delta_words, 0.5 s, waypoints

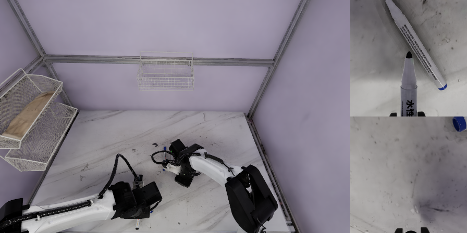R 62 780 328, -3 100 3, 46 -1 89, 13. L -124 754 199, 0 98 20, 100 0 2, 12. Camera 823, 2 73 68, 100 -2 0

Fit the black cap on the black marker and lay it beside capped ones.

R left 16 up 28 away 25 tipaway 8 cw 24 tipleft 11 close 13 L left 5 up 22 away 66 tipnear 15 cw 22 tipright 8 close 12
